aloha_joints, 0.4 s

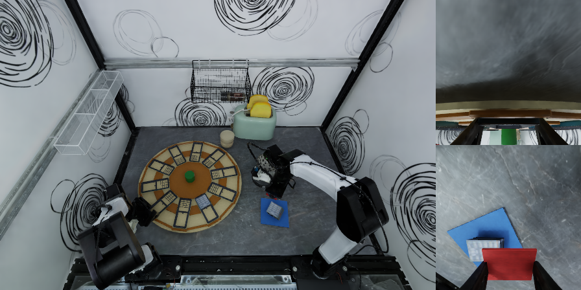R joints 26 96 69 -61 -1 -33, 275 -174 93, 3 1 -100, 85 -53 2, 50. L joints 31 76 31 -38 27 -107, 211 350 39, 36 -32 -88, 67 75 0, 54. Camera -123 66 885, 64 0 -77, 0 -100 0
[0.544, 1.321, 0.538, -0.658, 0.478, -1.866, 0.57, 0.456, 1.684, 1.207, -1.064, -0.013, -0.574, 0.53]

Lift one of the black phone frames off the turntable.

[0.539, 1.272, 0.590, -0.758, 0.477, -1.872, 0.46, 0.366, 1.939, 1.511, -1.153, -0.017, -0.584, 0.48]
